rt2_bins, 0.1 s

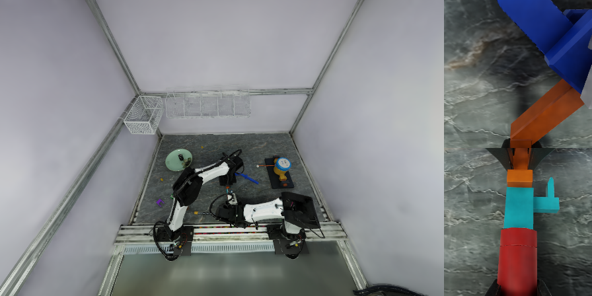R 157 -5 34, 69 11 -72, 13 -99 -3, 25. L 265 10 37, 0 1 -100, 14 -99 -1, 11. Camera -108 38 889, 62 0 -78, -2 -100 -1

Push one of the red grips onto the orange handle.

0 128 128 128 128 128 128 255 128 128 127 128 128 128 255
